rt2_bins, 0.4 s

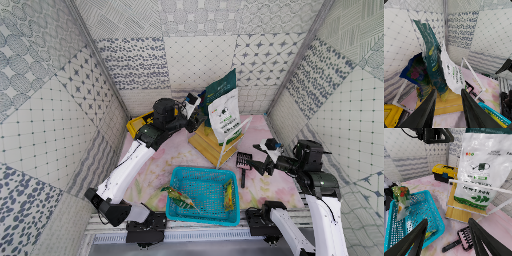R 187 -187 350, 58 73 -37, 80 -59 9, 73. L 333 21 443, 54 -80 -24, -83 -56 -2, 47. Camera -107 66 894, 63 -1 -78, -3 -100 -1

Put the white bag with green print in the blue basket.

0 130 124 130 129 129 126 50 130 125 128 129 128 128 127
